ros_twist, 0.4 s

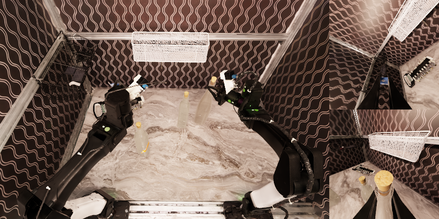R 459 -159 318, 72 68 -13, 68 -73 -1, 27. L 371 229 414, 97 25 -6, 8 -50 -86, 18. Camera -125 54 892, 62 0 -79, 1 -100 0

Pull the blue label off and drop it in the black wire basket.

right_twist: {linear: {x: -0.002, y: 0.001, z: -0.016}, angular: {x: 0.00, y: 0.02, z: 0.00}}
right_gripper: {position: 0.054}
left_twist: {linear: {x: 0.128, y: 0.222, z: 0.088}, angular: {x: -0.43, y: 0.17, z: 0.26}}
left_gripper: {position: 0.003}
